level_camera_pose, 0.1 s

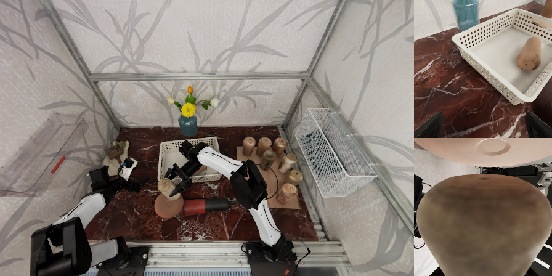R -166 662 293, -72 16 -68, 69 0 -72, 59. L -334 751 408, 53 48 70, 80 -1 -59, 95. Camera 878, -1 76 65, 100 1 0
R458666323428516432569500428059 L417688352553548570580499441095

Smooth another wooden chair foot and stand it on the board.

R459663323428510431569498428019 L417688352553548570580499440095
